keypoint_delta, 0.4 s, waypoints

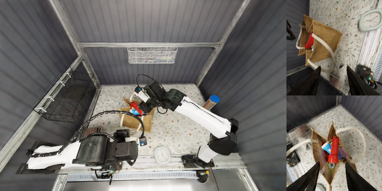R -7 503 336, -52 76 39, 59 -1 80, 57. L -78 531 145, 25 80 55, 17 52 -84, 59. Camera 796, 0 78 63, 100 0 0

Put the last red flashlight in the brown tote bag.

done
